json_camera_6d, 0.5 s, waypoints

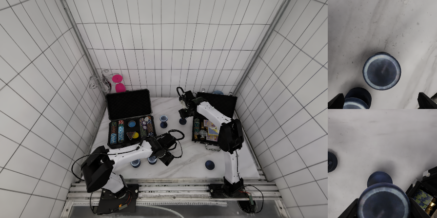R 154 41 964, -12 31 94, 90 -36 23, 61. L 2 284 816, 20 45 87, 73 53 -43, 92. Camera 892, 0 -64 -77
{"right": {"position": [0.154, 0.041, 0.964], "rotation": [-0.408, -0.883, 0.233, 0.905, -0.357, 0.232], "gripper": 0.061}, "left": {"position": [0.002, 0.284, 0.816], "rotation": [0.653, -0.723, 0.226, 0.732, 0.525, -0.435], "gripper": 0.092}}

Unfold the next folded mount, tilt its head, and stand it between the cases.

{"right": {"position": [0.153, 0.051, 0.969], "rotation": [-0.412, -0.871, 0.266, 0.905, -0.359, 0.228], "gripper": 0.020}, "left": {"position": [0.004, 0.282, 0.816], "rotation": [0.651, -0.725, 0.226, 0.734, 0.525, -0.431], "gripper": 0.092}}
